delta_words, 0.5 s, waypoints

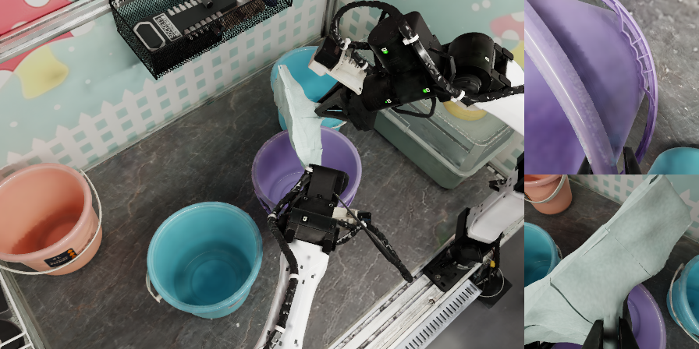R 108 580 488, -72 65 24, 31 0 95, 9. L 84 779 381, 1 83 55, -2 55 -83, 13. Camera 962, 0 86 52, 100 0 0

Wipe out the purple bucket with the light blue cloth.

R right 0 tipaway 0 close 9 L left 50 up 20 away 30 tipnear 1 close 13
